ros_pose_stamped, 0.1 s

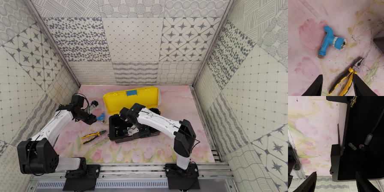R 192 -87 165, 11 -28 -95, 98 20 6, 66. L 297 289 128, 31 -15 -94, -51 -86 -3, 52. Camera -120 -70 884, 63 -1 -77, -1 -100 0
right_pose: {position: {x: 0.1924, y: -0.0873, z: 0.1651}, orientation: {x: 0.626, y: 0.764, z: -0.074, w: 0.135}}
right_gripper: {position: 0.0664}
left_pose: {position: {x: 0.2966, y: 0.2894, z: 0.1280}, orientation: {x: 0.950, y: -0.262, z: 0.169, w: 0.031}}
left_gripper: {position: 0.0516}

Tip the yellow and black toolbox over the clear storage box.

right_pose: {position: {x: 0.1923, y: -0.0875, z: 0.1650}, orientation: {x: 0.626, y: 0.764, z: -0.074, w: 0.135}}
right_gripper: {position: 0.0668}
left_pose: {position: {x: 0.2778, y: 0.2722, z: 0.1506}, orientation: {x: 0.963, y: -0.135, z: 0.231, w: 0.029}}
left_gripper: {position: 0.0588}
